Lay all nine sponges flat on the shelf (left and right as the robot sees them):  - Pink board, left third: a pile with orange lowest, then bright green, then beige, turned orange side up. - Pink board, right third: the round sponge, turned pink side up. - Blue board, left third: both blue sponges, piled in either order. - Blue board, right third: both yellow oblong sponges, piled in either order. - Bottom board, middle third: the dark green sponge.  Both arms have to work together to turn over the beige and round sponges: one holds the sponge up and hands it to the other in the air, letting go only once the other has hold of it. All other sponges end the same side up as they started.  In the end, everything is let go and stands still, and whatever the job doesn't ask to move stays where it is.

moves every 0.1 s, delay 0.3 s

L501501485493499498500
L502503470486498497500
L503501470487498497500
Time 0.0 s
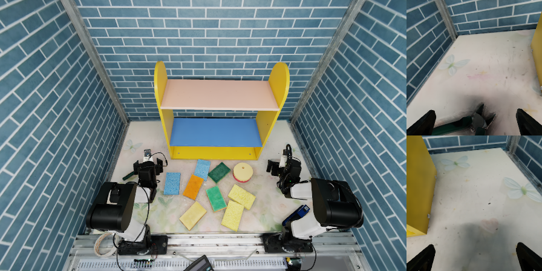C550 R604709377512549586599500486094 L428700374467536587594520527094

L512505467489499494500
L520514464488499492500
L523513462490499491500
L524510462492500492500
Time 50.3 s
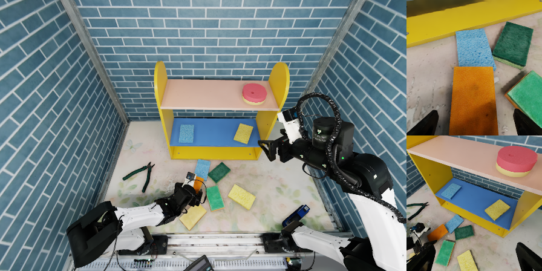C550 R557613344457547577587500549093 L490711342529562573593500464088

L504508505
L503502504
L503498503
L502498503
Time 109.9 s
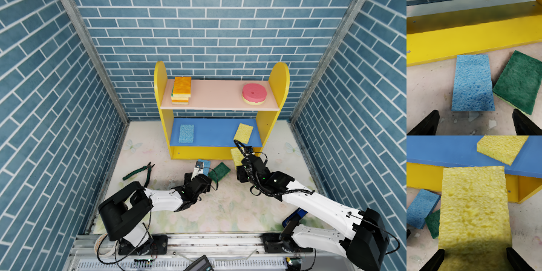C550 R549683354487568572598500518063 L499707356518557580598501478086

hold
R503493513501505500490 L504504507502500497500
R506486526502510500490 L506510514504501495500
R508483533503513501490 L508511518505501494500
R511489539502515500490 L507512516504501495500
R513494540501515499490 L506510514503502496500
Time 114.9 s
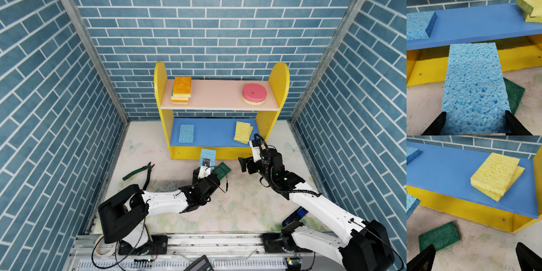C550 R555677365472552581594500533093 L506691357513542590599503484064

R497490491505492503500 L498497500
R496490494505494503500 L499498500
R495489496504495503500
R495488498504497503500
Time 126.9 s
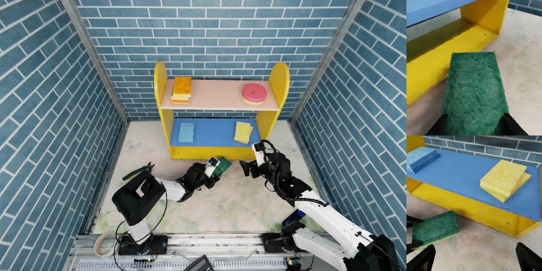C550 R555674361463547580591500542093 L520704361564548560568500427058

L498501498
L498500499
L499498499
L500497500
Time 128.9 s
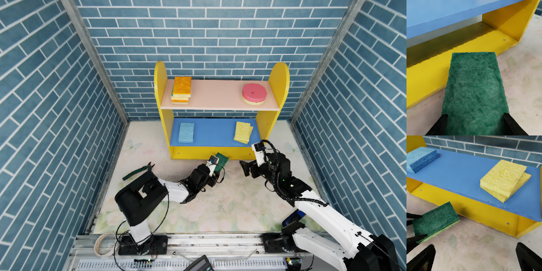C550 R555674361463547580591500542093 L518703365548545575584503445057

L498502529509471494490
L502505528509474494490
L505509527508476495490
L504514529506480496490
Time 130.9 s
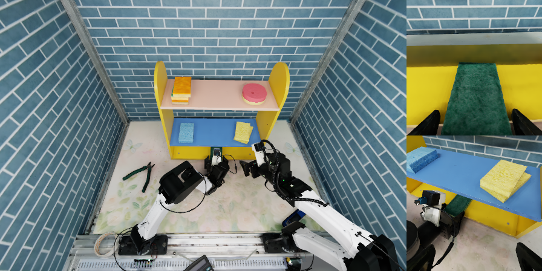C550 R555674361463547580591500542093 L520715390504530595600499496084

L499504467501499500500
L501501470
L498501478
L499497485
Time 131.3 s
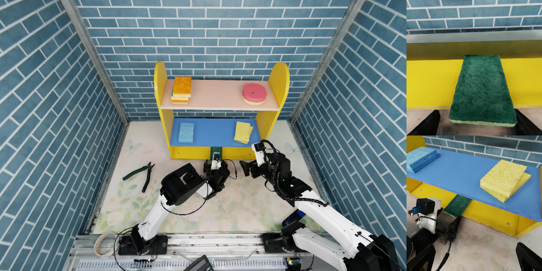C550 R555674361463547580591500542093 L519716384500528596600502499084

L499493493501500497460
L499493496501500498460
L499494496500501498476
L499495495
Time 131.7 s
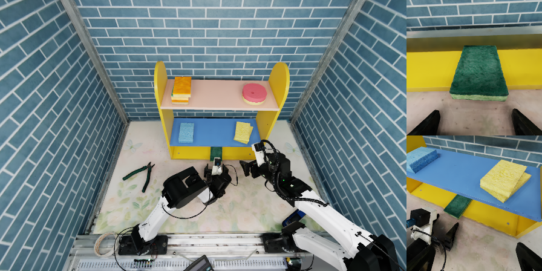C550 R555674361463547580591500542093 L519718379500527596600502499075

L500494505
L504492516500502499500
L506492516
L507494520
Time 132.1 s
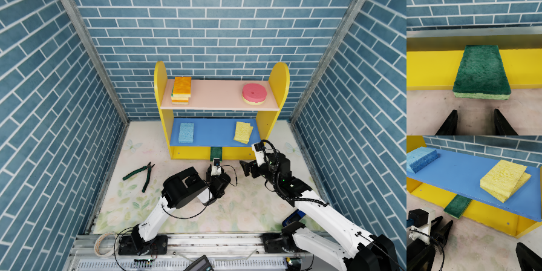C550 R555674361463547580591500542093 L518718379500527596600502500043

L505499519499503500500
L505502519498503501500
L505505514498503502500
L505509511497503503500
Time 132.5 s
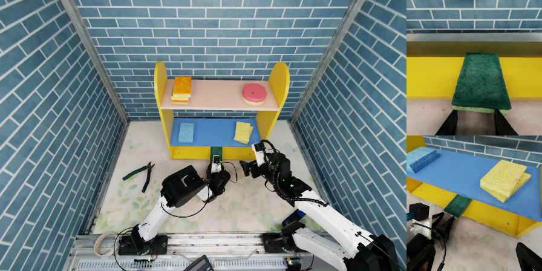C550 R555674361463547580591500542093 L519715382500526597600499500043

L505512509497504504500
L504514510497503504500
L503515511496503504500
L503516511496503504500
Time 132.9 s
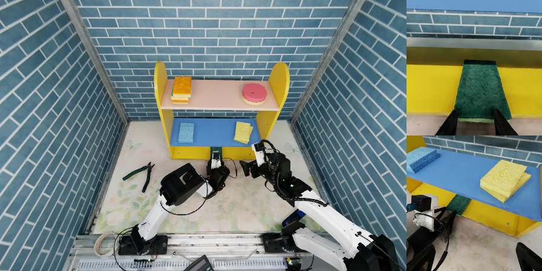C550 R555674361463547580591500542093 L519713387500524597600496501043

L503516510496503504500
L503517508496503505500
L504518505496504505500
L504518503496504505500
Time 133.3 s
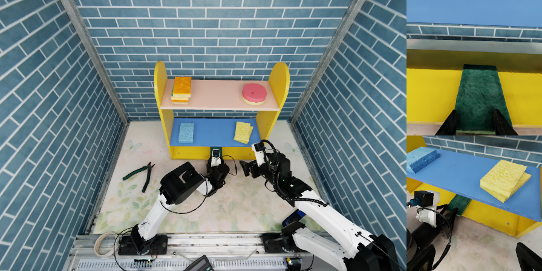C550 R555674361463547580591500542093 L519712389500524597600496501043

L504518502496504505500
L503517502496503504500
L503517502496503504500
L502515502497502504500
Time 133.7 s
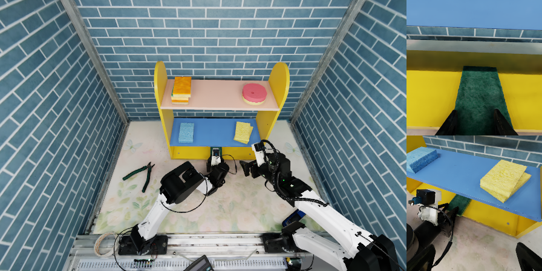C550 R555674361463547580591500542093 L519712391500524597600496501043

L501510501497502503500
L501507500498501502500
L500507499
L500507499
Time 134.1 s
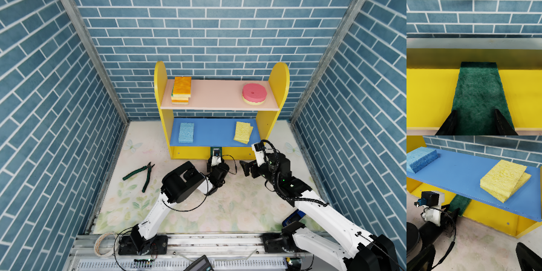C550 R555674361463547580591500542093 L520714391501525597600498500043

L500506499
L499506499
L499506498
L499506499
L499505499
L499505498
L498505498
L498505498
L498505498
L499505498
L499505498
L498504487498501501500
L498504475498502502500
L497499462496507503500
L498492453493513504500
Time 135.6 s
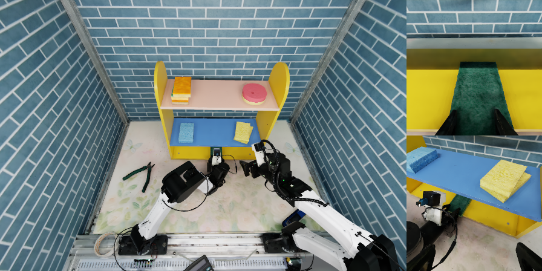C550 R555674361463547580591500542093 L520715391501525597600499499043

L501489459494513504500
L506462472498516499500
L509448476499520499500
L508438473499524498540
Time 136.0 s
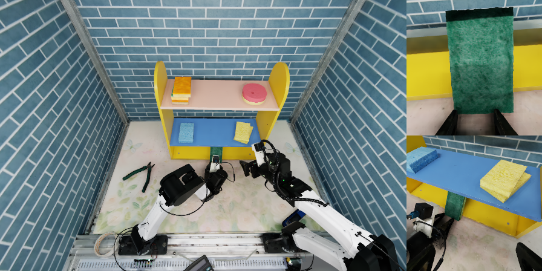C550 R555674361463547580591500542093 L518720380507534594600505491043

L511430474500526496540
L511429474501526495533
L508433471500526495512
L503436469500525496506
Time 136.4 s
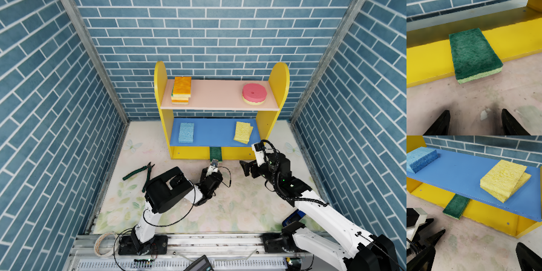C550 R555674361463547580591500542093 L516716369522545586596508472071

L501438466499525497500
L502435466500526496500
L502434467501526495500
L501433477505520493500
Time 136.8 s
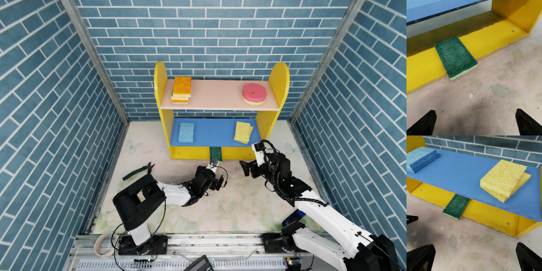C550 R555674361463547580591500542093 L516703359542552574586504448093

L502430487509515491500
L505438497511509490500
L508445503512505490500
L509452505512503490500
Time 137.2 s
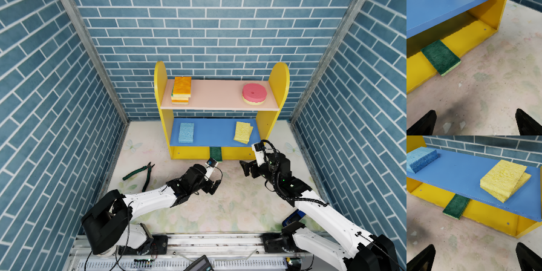C550 R555674361463547580591500542093 L514692349556558559573499431093

L508453507513502490500
L509451509514501489500
L509449510514500488500
L509452510514500489500
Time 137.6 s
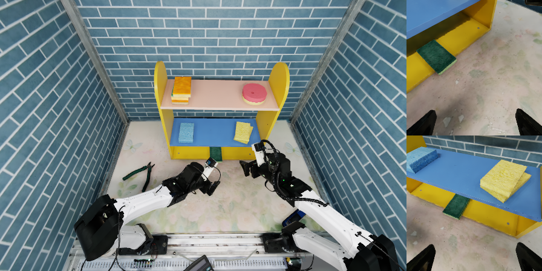C550 R555674361463547580591500542093 L513690347559560555569498428093

L508461509511500490500
L506476507508500493500
L504489504504500496500
L502496503
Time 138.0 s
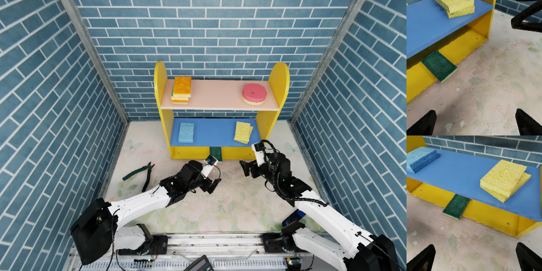C550 R555674361463547580591500542093 L515681348563552558568499427093

L500499501
hold
L499502500
L499503500
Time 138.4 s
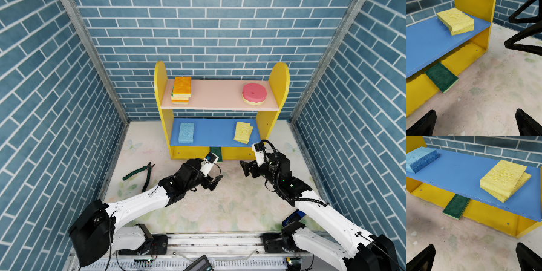C550 R555674361463547580591500542093 L516677349565546560568500426093

L499503500
L499503500
L499503500
L499503500
L499503499
L499503499
L500513505501492500500
L500522511503484499500
L497535519504479498500
L494542522504476497500
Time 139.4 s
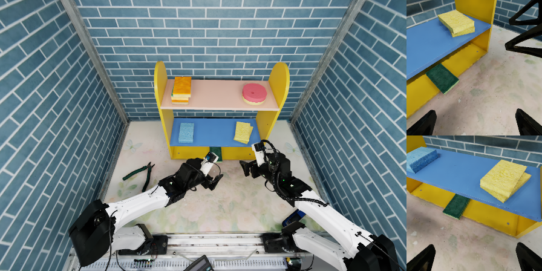C550 R555674361463547580591500542093 L516676350565545561568500427093

L491530522505479496500
L487522520507479492460
L483518519509480489460
L480523516509481488467
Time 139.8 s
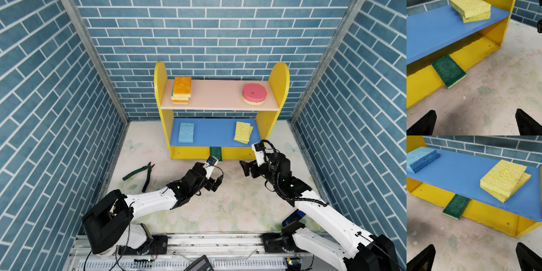C550 R555674361463547580591500542093 L515689354553546571579503439093

L487527519508478491488
L496524524508475492494
L501510521508480492500
L510502525509479492500
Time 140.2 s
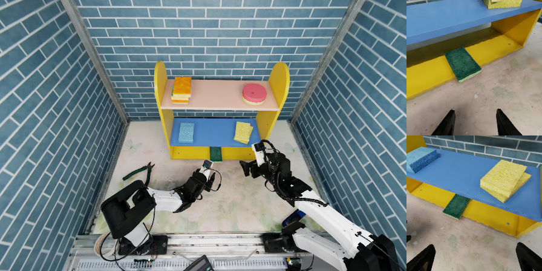C550 R555674361463547580591500542093 L511700358542540581588502453046

L515499529509476493500
L514502524507479495500
L511511519504481498500
L504516515502482500500
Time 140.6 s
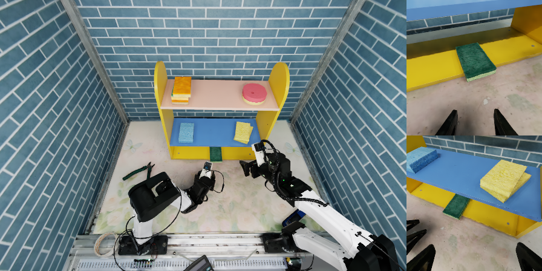C550 R555674361463547580591500542093 L512707365528534590595501470043

L506519515501484501500
L505521511500486503500
L500519505499489504500
L497520503499492505500
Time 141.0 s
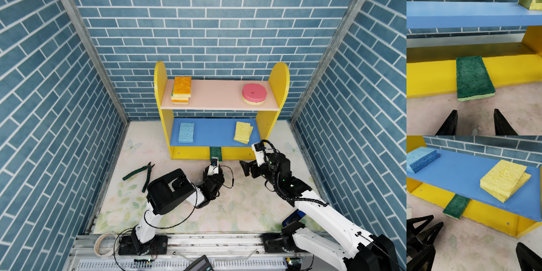C550 R555674361463547580591500542093 L519708373515527595599497486043

L495520502498494505500
L495521502498495505500
L496519503498495504500
L496518503499495504500
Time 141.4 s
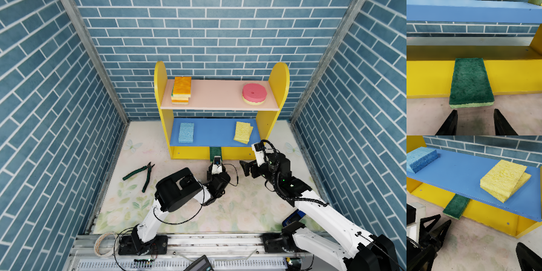C550 R555674361463547580591500542093 L521710376507526596600496493043

L496518503499495504500
L496518503499496504500
L496515501499496503500
L495511500499496503500
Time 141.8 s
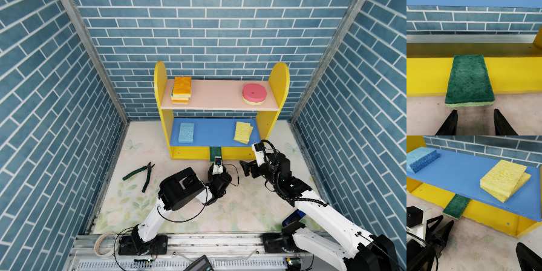C550 R555674361463547580591500542093 L522713378506526596600497495043

L494509500499496503500
L494508500499497503500
L494509499499497503500
L494510499499497503500
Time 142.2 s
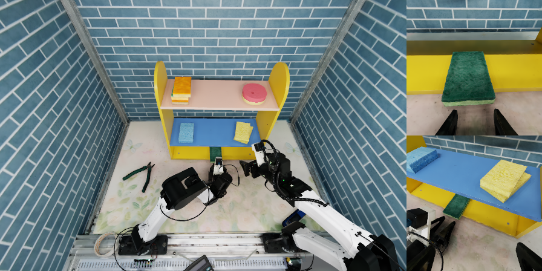C550 R555674361463547580591500542093 L523715378505526596600498496043

L495509499499497503500
L496508499499498502500
L498504499
hold
hold
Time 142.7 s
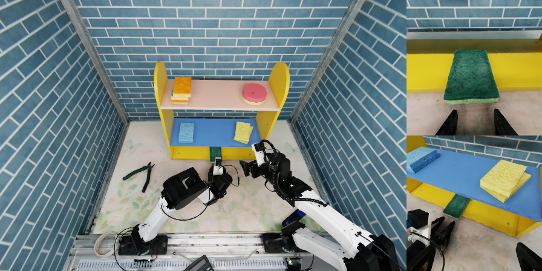C550 R555674361463547580591500542093 L522717378502527596600499498043

hold
hold
hold
L502499513
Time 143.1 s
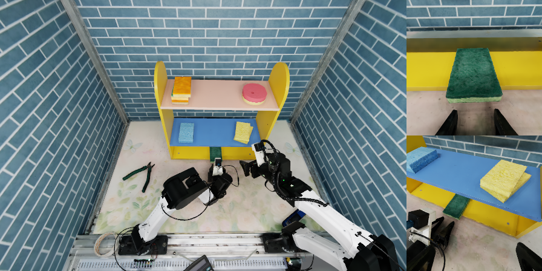C550 R555674361463547580591500542093 L521717378501527596600500499043

L504499525500502501500
L503499532
L500501532499502502500
L501503523498503502500
L503504516498504502500
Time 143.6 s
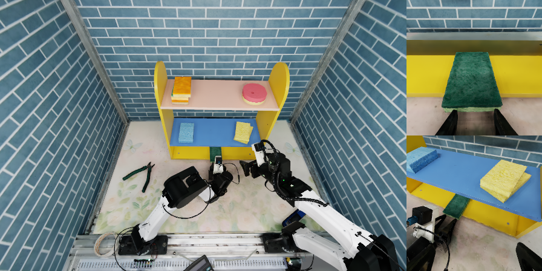C550 R555674361463547580591500542093 L522716383500526597600499500043

L505504508498504502500
L505504504498504501500
L505503501499504501500
L504503501499504501500
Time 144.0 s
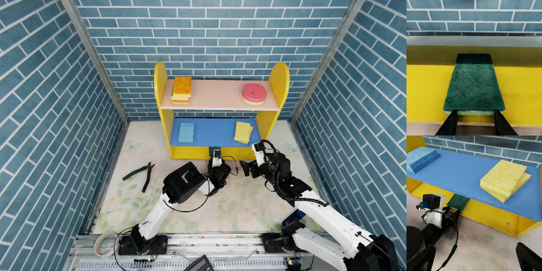C550 R555674361463547580591500542093 L520716390498526597600499502043

L503501486498504501500
L502500471498505501500
L500500471498504501500
L497494464495507502500
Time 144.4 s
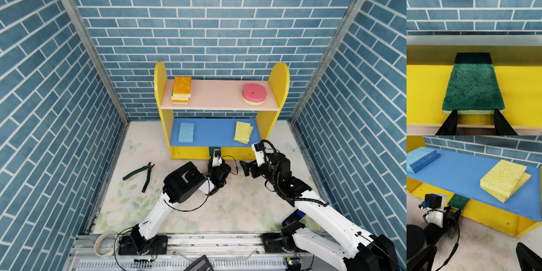C550 R555674361463547580591500542093 L520717391499526596600499502043

L496484463493510502500
L493481462492511503500
L494469460491516501540
L493462458489519500540
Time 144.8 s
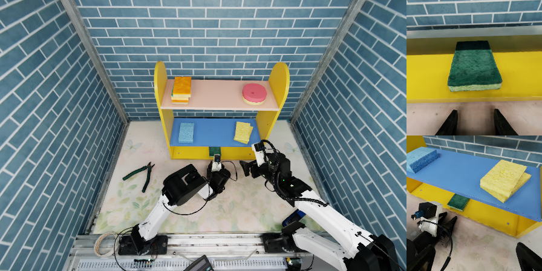C550 R555674361463547580591500542093 L519719382501530595600503498043

L490464455488520502533
L492469456488519502512
L493482458488517504507
L490483456488517505500
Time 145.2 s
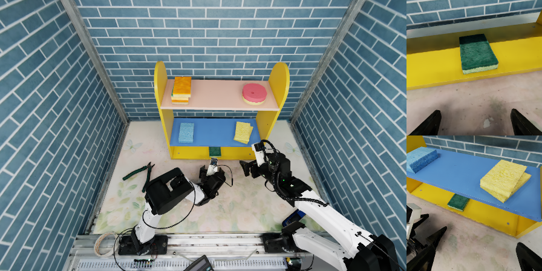C550 R555674361463547580591500542093 L514711371512540591599505485084

L487476455490517504500
L489467462494514500500
L493464471498512497500
L497482481498509499500
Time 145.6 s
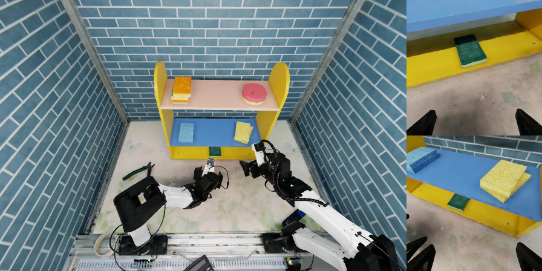C550 R555674361463547580591500542093 L511700360525548584595504470093

L497499486497506501500
L498507489497505502500
L499506491498504502500
L500502493499503500500
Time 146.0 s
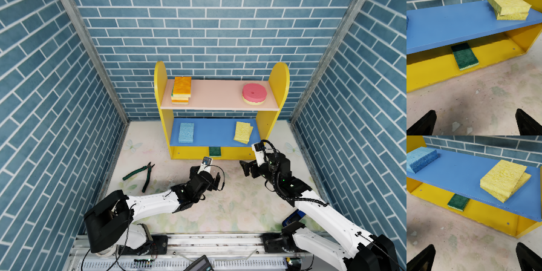C550 R555674361463547580591500542093 L510688353534547582593499462093

L500500494500503500500
L501499494
L501497496
L501496498
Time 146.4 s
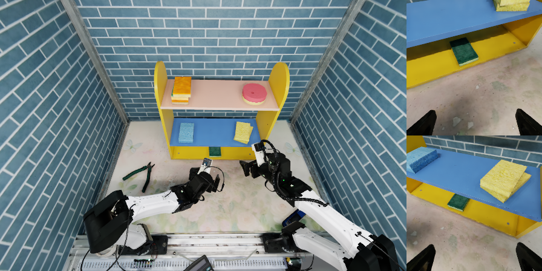C550 R555674361463547580591500542093 L509690352534550580592501461093

L500498500
hold
hold
hold
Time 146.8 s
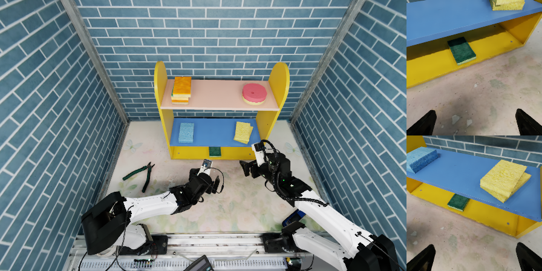C550 R555674361463547580591500542093 L509690351536550579591500459093

hold
hold
hold
hold
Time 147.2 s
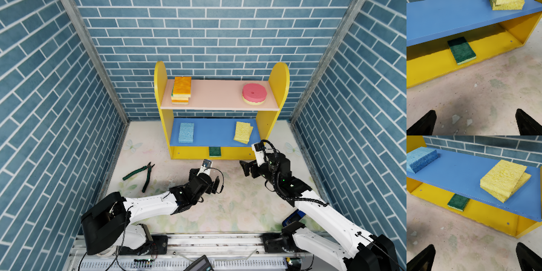C550 R555674361463547580591500542093 L509690351536550579591501459093

hold
hold
hold
hold
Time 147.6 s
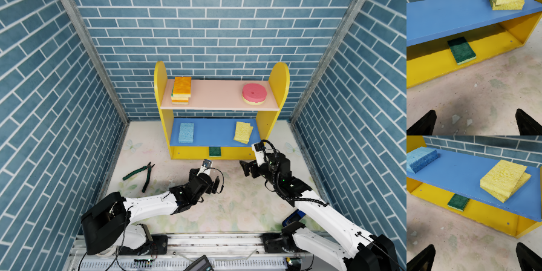C550 R555674361463547580591500542093 L509690351536550579591501459093

hold
hold
hold
